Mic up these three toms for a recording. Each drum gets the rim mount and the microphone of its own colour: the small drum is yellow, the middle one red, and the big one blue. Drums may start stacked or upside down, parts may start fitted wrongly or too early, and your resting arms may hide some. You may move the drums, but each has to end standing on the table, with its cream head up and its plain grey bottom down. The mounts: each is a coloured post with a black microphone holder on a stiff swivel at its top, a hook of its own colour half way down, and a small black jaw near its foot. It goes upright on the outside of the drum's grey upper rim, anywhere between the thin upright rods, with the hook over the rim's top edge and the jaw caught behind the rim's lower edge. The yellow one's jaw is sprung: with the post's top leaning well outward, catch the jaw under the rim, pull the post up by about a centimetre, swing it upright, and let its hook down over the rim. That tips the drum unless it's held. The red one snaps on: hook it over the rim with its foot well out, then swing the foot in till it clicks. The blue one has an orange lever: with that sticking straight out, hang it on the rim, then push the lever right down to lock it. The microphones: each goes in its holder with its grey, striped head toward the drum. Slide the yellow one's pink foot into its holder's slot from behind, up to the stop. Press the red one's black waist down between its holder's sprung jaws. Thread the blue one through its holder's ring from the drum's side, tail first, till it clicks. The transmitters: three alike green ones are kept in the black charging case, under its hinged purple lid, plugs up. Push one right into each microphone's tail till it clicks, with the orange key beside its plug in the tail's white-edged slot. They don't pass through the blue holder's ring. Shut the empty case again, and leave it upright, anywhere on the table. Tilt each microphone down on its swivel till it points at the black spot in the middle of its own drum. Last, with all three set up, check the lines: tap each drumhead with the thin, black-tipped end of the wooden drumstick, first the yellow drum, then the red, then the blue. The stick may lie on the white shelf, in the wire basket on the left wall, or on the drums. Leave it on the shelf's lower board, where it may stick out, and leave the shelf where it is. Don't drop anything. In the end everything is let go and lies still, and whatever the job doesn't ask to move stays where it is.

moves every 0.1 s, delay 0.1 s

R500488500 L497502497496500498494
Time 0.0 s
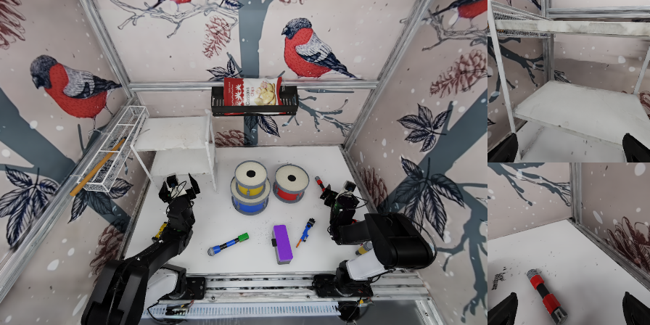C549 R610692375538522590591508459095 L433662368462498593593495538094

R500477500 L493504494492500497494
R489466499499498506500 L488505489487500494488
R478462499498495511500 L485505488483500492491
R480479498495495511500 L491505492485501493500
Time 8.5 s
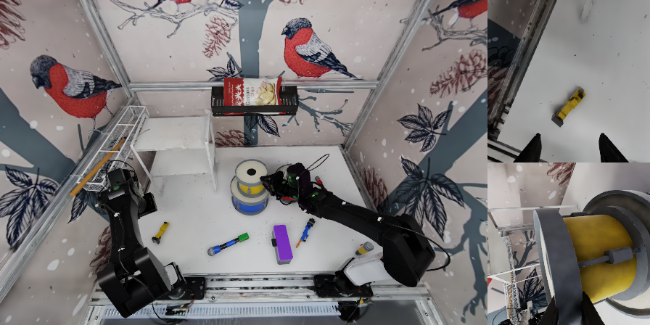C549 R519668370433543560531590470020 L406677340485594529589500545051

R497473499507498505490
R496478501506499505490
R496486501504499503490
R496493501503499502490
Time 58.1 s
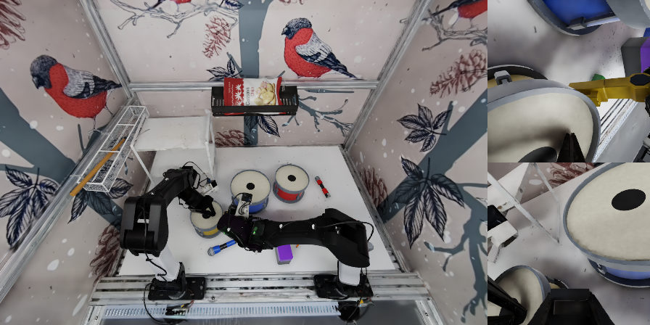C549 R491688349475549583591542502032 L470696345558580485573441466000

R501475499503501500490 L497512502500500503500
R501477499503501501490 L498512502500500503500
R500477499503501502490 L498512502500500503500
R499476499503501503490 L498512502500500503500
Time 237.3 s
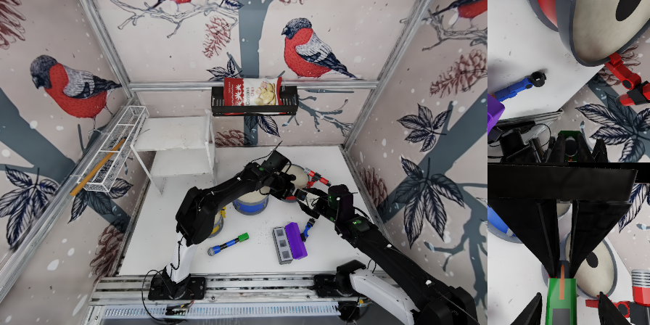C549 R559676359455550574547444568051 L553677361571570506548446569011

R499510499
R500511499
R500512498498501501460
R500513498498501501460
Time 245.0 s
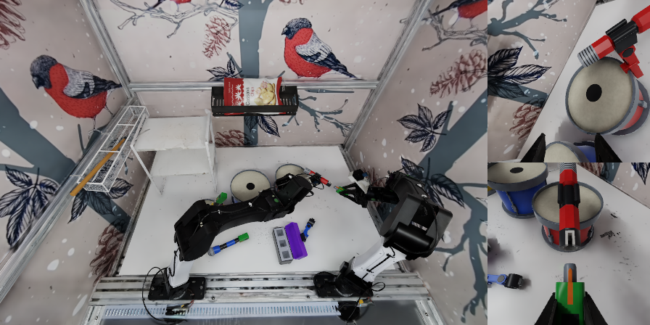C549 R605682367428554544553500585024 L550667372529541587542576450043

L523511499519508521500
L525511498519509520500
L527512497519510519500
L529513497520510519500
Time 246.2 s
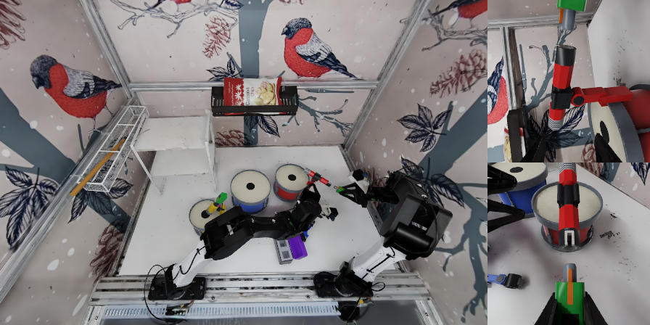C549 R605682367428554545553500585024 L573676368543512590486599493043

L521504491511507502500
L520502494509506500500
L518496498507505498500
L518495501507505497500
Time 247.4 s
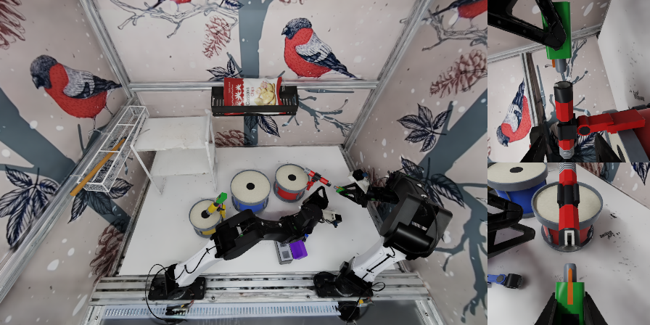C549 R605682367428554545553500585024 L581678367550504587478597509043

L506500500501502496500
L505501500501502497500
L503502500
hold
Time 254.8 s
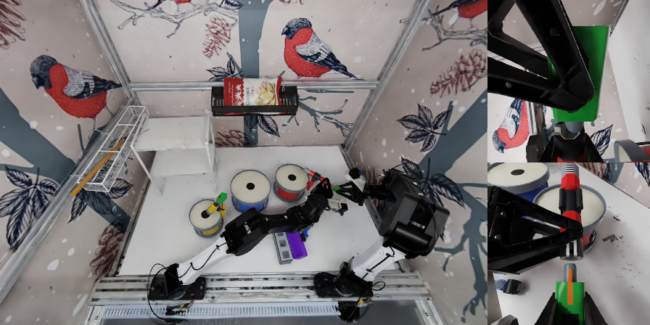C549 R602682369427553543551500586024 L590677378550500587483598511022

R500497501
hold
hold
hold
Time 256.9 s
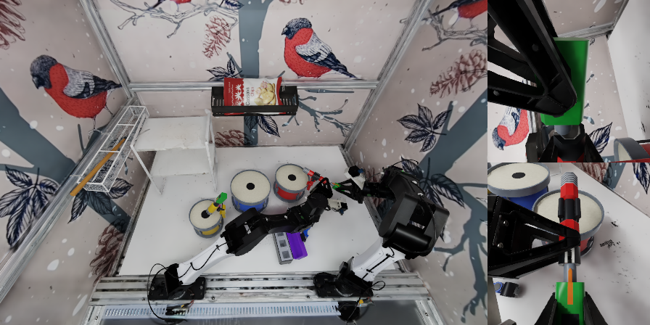C549 R601680371427553543549497587024 L590677379548499588483598510022

R493503503498498502490 L502503498
R493504502498499502490 L503503497500503502490
R494504502498499502490 L504503497500503502490
R494504502498499502490 L504503497500503502490
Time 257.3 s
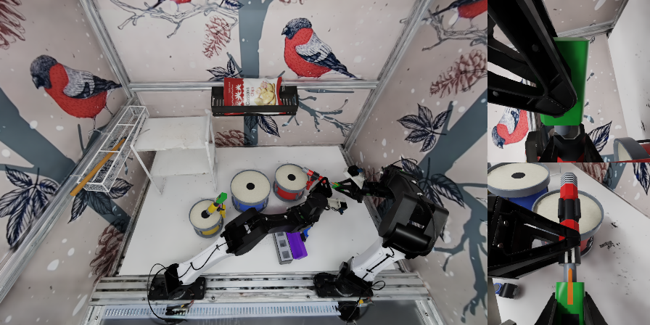C549 R600680371427553543550497587024 L589677379548499588484598510022

R494504502 L504503497500503502490
R495504501 L504503496500503502490
R495504500 L505503495500503502490
R496504500498499502490 L505503495500503502490
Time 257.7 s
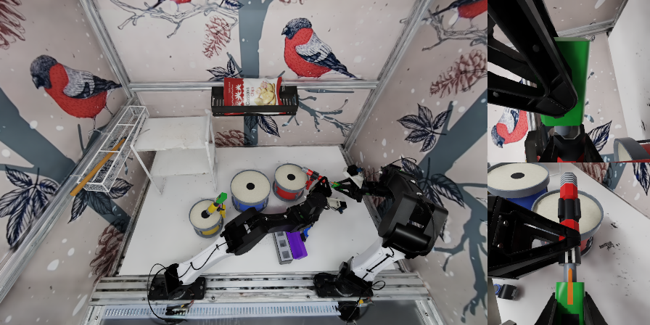C549 R600680372427553543549497587024 L589677380547499588484598510022

R496504500498499502490 L505503495500503502490
R497504499 L506502495500503502490
R497505498 L506502494500503502490
R498506498 L506501495500503502490
R499506498 L506500495500503502490
R499505498 L506500495500503502490
R500503497 L505499495500503502490
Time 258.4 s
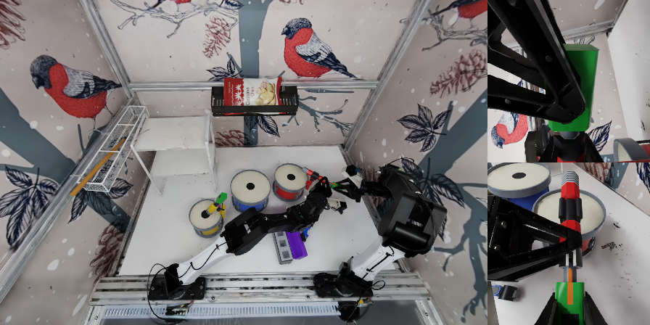C549 R599681372426553542548498588024 L589677380548499588483598510022

R500502498 L505499496501503502490
R500502498 L505499496500503502490
R500502498 L504499496
R500502498 L504498496
R500502498 L505499496
R500502498 L505499496
R500502498 L505499496
R500502498 L505498496
R500502498 L505498496
R500502498 L504498496
R500502498 L504498496
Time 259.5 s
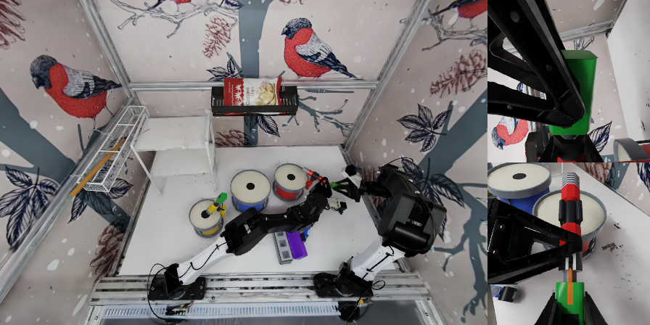C549 R598681372426552542548499588024 L589677379548500588483598510022

R500502498 L504499496
R501502498 L504498496
R501502498 L504498496
R501502498 L505498496
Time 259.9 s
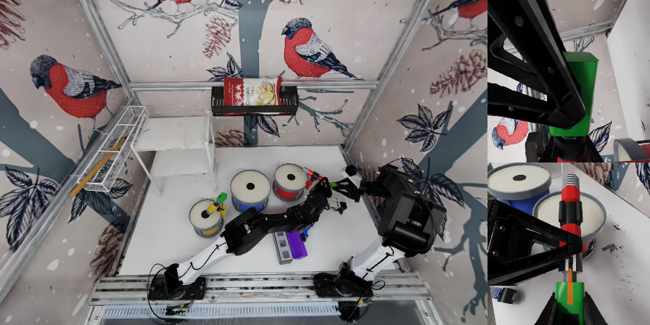C549 R598681372425552542549499587024 L589678379548500588482598510022

R501502498 L505498496
R501502498 L504498496
R501502498 L504498496
R501501498 L504498496
R501501498 L504498496
R501501498 L504498496
R500501498 L504498496
R500501498 L504498497
L504498497
L504498497
L504498497
R498499500 L504498497
R496498502 L504498497
R494497503 L505498495
R493495505 L507499494
R491494506 L509499493
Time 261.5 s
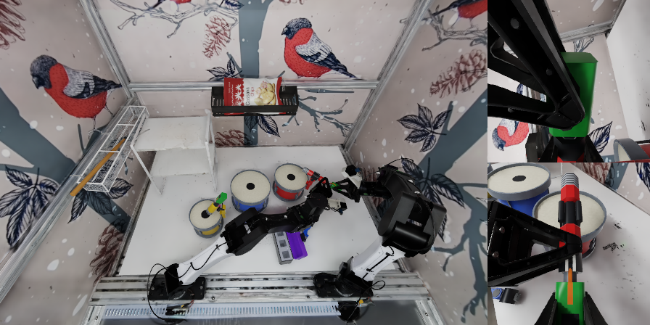C549 R598681372425552542550501587024 L589678379548500588482598510022

R490493507502498498490 L510500492
R491493507502498498490 L510499492
R493493506503498498490 L510499492
R495494505503499497490 L510499493501503499490
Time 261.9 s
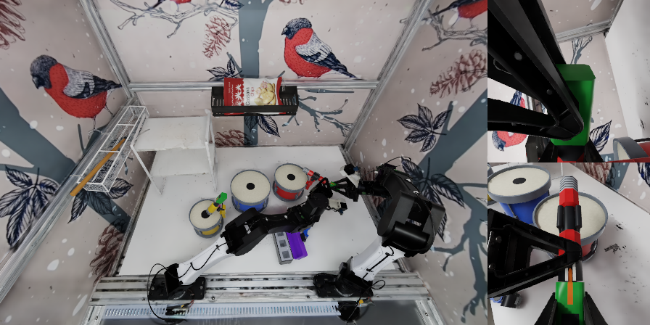C549 R597681373425552541549502587024 L589678379547501588480598510022

R496494504503499497490 L510498493501503498490
R498494503503499497490 L508498494501503498490
R500495501503498498490 L506498495501503498490
R503496500503498499490 L504497496501503499490
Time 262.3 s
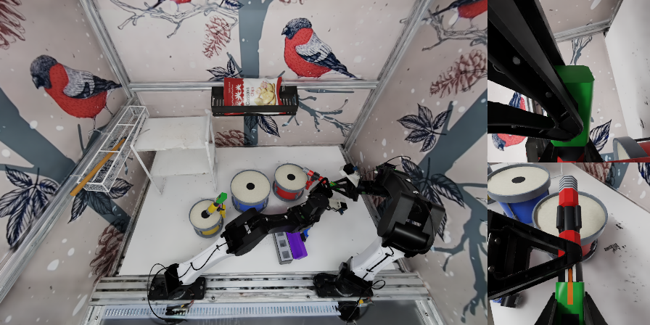C549 R597681373426553541549502587024 L589678379547501588480598509022

R505496499503499499490 L503497496501504499490
R504496499 L503497496501504499490
R504496499 L503497496500503499490
R504496500 L503497497
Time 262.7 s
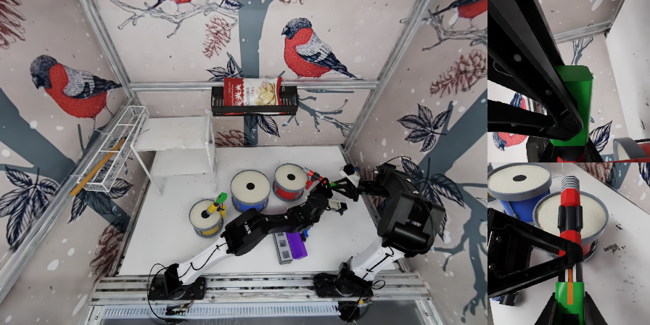C549 R597681372426553541548500588024 L590678379548500588481598510022

R504496500 L503497497
R503496500 L503497497
R503496500 L503497497
R502496500 L503497497
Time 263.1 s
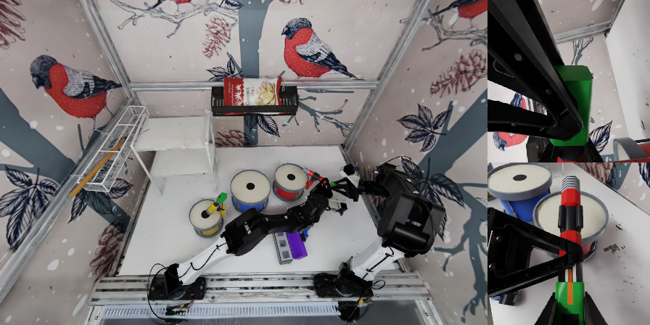C549 R597681372426553541548499588024 L590678379548500588481598510022

R502496500 L502497497
R501496501 L502497498
R500497501 L502497498
R500497502 L501497499
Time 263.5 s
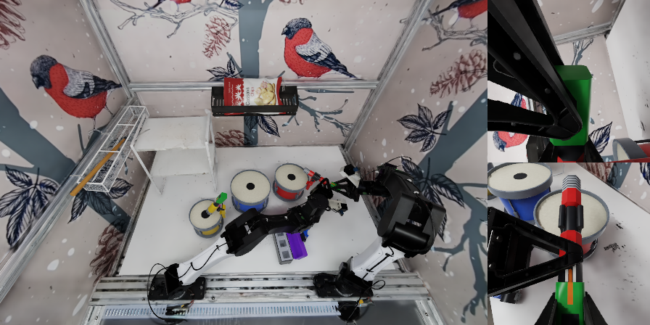C549 R597681372426554541548500588024 L590678378549500587481598510022

R500497502 L501497499
R500497502 L501496499499502498490
R500497502 L501496499499502497490
R500497502501500501517 L500495499498502496490
R500497502501500501517 L500495499497502495490
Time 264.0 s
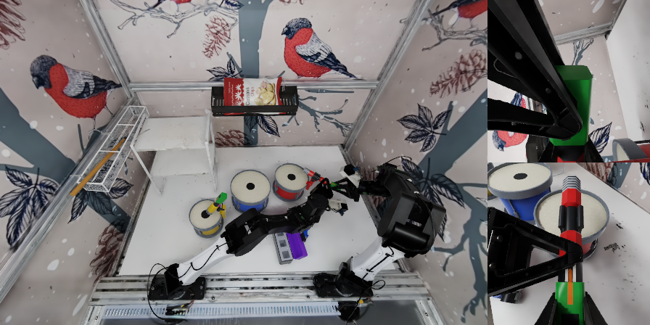C549 R597680372426554540548500588024 L590678378549500587483598510022

R500498502501500501515 L500495499498502496490
R502502504 L502495497498502496490
R508494504502500497500 L502495497498502496490
R512483505502500497500 L502495497498502496490
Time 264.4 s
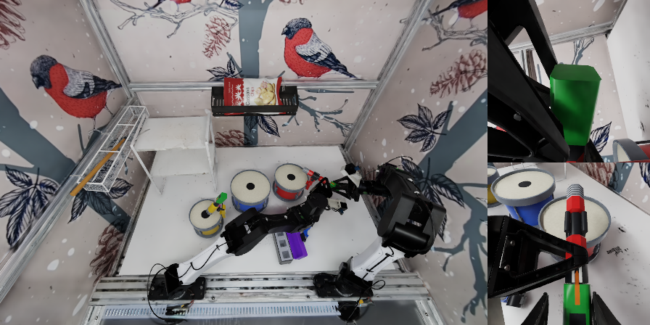C549 R596678371424551540548502588039 L589677379548500588483598510022

R512475515501500497500 L502495497498502496490
R509475523 L502495497498502496490
R503488517 L502495497498502496490
R499495522495500500500 L501494497496502494490
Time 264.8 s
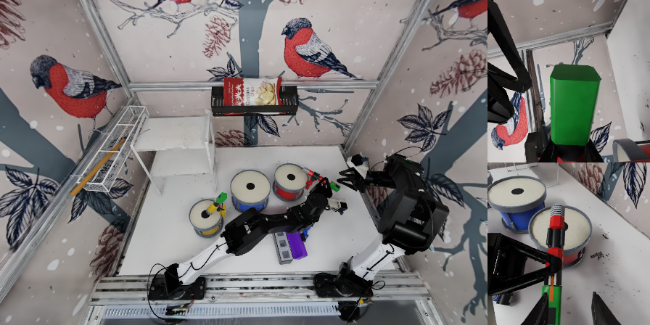C549 R602668378426551544548495587039 L589677379548500588483598510022

R495498528495500501500 L501492497495502491490
R496499527496500500500 L501493497495503491490
R497501528496500500500 L500491498492503487490
R498502528496501500500 L498488499489503483490
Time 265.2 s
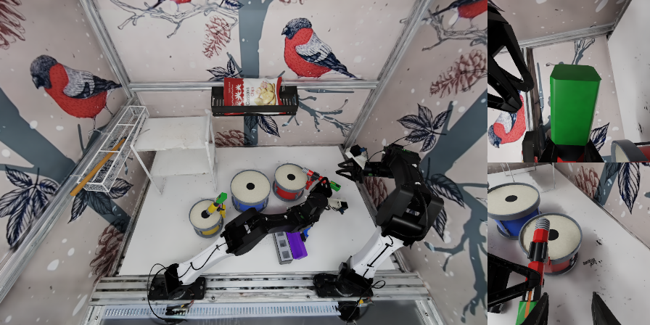C549 R600665386425551542548498588039 L589677379548499588488599507022

R498503523497501499500 L497487500487503478490
R497506513497501499500 L496485500485503476490
R498506505 L495485502485503475490
R500506505 L494485502484503475490
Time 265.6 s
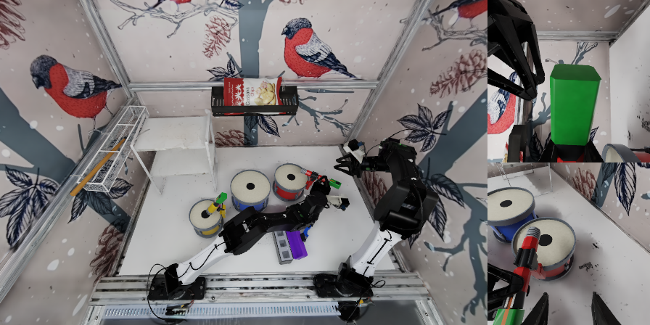C549 R600665390424551541548500588039 L588674380549500587507600496022

R501506505 L493486503484503474490
R501506505 L493486503484503474490
R501506505 L493487503485503474490
R501506504 L493486502485503474490
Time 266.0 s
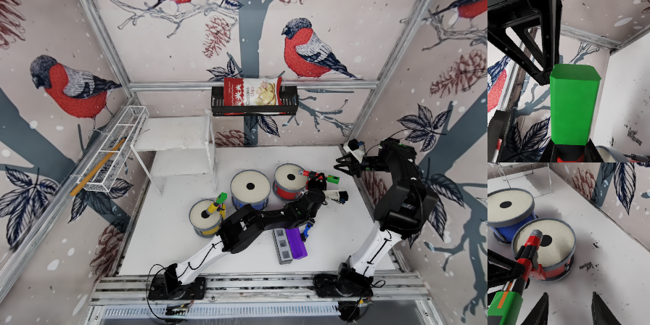C549 R600665391424551541548500588039 L585672381548500588530594483022

R501505503 L493486502485503475490
R502504501 L493487502486503476490
R502503500 L495488501489503481490
R501502500 L495489501490503482490
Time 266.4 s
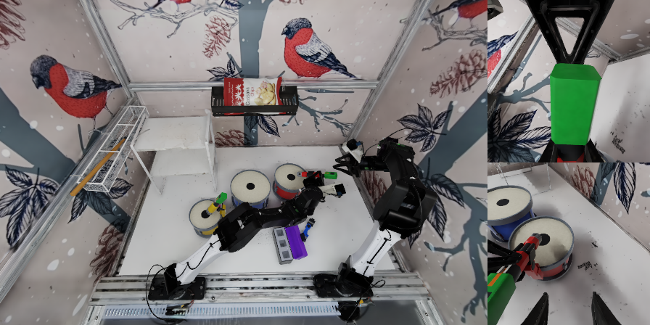C549 R600666391425552542548499588039 L583671383548501588549583472022

L495489501490503482490
L496490501492503484490
L496490501493503486490
L497490500494503488490
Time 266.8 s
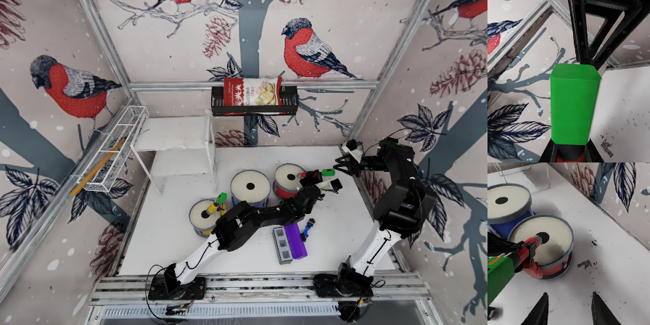C549 R600666391426553541548499587039 L581670384548501588561572466022

L498491499496503491490
L499491499497503494490
L500491498499503497490
L500491498499503498490
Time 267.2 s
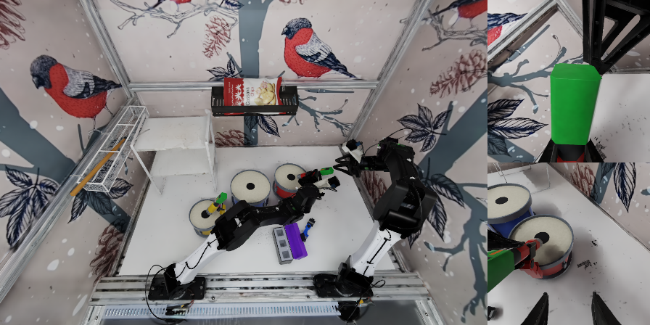C549 R600666391426553541548499587039 L580670384549501587565566463022

L500491498
L500491498
L500491498
L500491498
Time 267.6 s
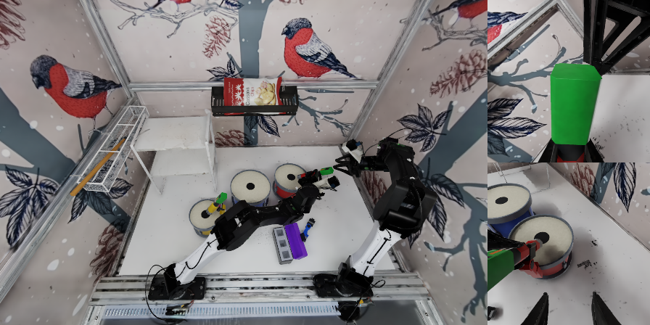C549 R600666392426553541548499587039 L580670384549501587566565463022

L500491498
L500491498
L502491497502502502490
L503491497503502505490
L504491496505502507490
L505491495506502509490
L505491496505502508490
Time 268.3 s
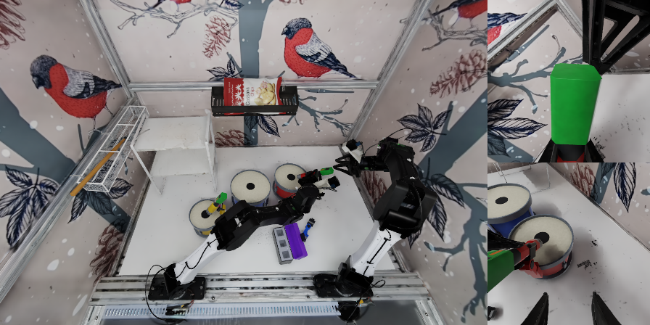C549 R600666392426553541548499587039 L581671384549501587564568463022

L504490496504502506490
L504490496503502504490
L504490497503502503490
L503490497503501503531
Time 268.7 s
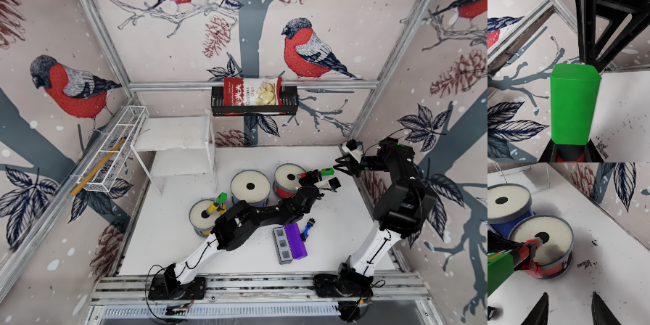C549 R600666392426553541548499587039 L581671384549501587561570464022

L503490497502501502531
L503488497502501500525
L503477497504501494500
L502473498505501491500
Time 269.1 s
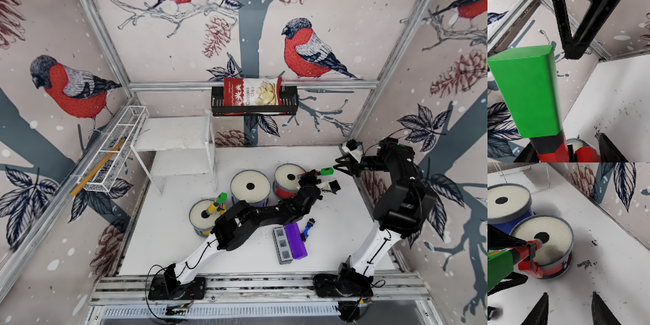C549 R600666392426553541548499587039 L581675384549508587554576463051

L502473499504501491500
L501473499504501491500
L501475499504501491500
L501477499504501492500
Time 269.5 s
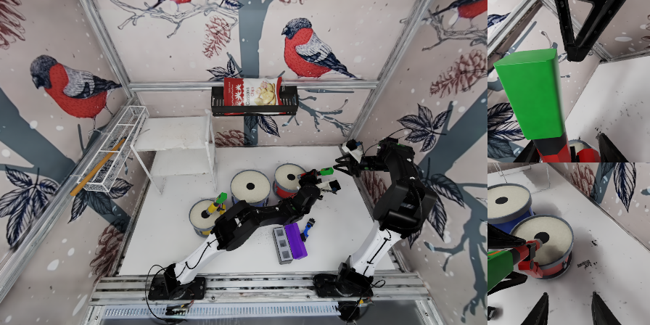C549 R600666392426553541548499587039 L581674384549506587555575464051

L501481499503501494500
L501486499502501496500
L500490499
L500494500
